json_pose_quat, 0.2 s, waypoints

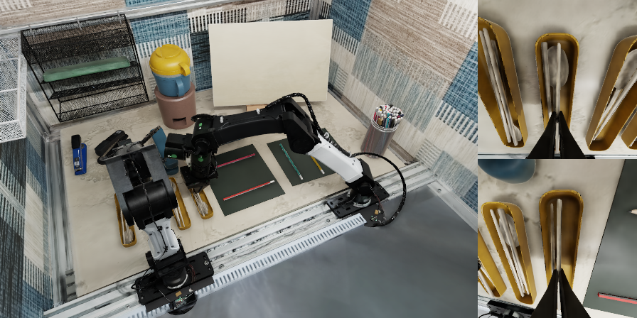R 232 156 30, 5 16 -99, 0 -99 -16, 4. L 225 310 30, 4 -1 -100, -2 -100 1, 4. Camera -382 294 851, 61 -28 -74, -42 -91 0
{"right": {"position": [0.232, 0.156, 0.030], "rotation": [0.080, -0.996, 0.002, -0.026], "gripper": 0.004}, "left": {"position": [0.225, 0.310, 0.030], "rotation": [0.004, 1.000, -0.008, 0.019], "gripper": 0.004}}

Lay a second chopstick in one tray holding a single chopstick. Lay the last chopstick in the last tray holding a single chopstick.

{"right": {"position": [0.231, 0.154, 0.025], "rotation": [0.074, -0.997, -0.001, -0.018], "gripper": 0.019}, "left": {"position": [0.223, 0.309, 0.026], "rotation": [0.005, 1.000, -0.009, 0.008], "gripper": 0.019}}
